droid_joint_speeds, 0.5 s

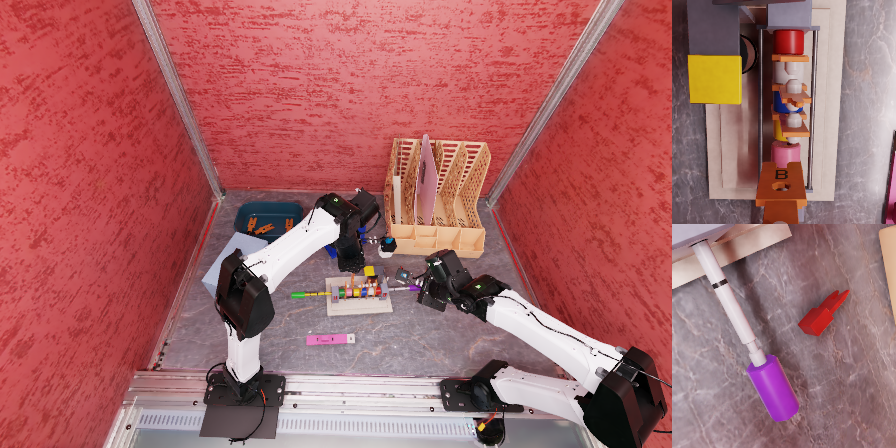R joints 34 66 43 -36 10 -42, 254 -173 126, 53 13 -84, 82 -32 47, 47. L joints -41 107 105 -78 9 41, 268 29 197, 3 -24 -97, -99 -11 0, 15. Camera -135 86 872, 63 0 -77, 2 -100 2

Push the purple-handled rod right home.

[0.22, -0.41, -0.59, 0.43, 0.41, -0.50, 0.49, 0.01, 0.01, 0.01, -0.01, 0.01, 0.01, 1.00]
